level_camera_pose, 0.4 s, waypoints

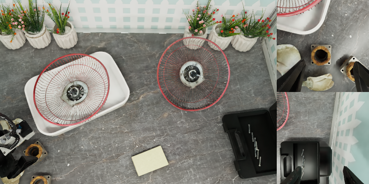R 473 635 299, 9 90 43, 98 -17 14, 70. L -313 749 165, 44 83 34, 64 -3 -76, 74. Camera 867, 2 90 43, 100 -2 0
R618659325509590543598483514070 L422687291544583534564497424074

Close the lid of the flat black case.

L421682292542584535565500424074
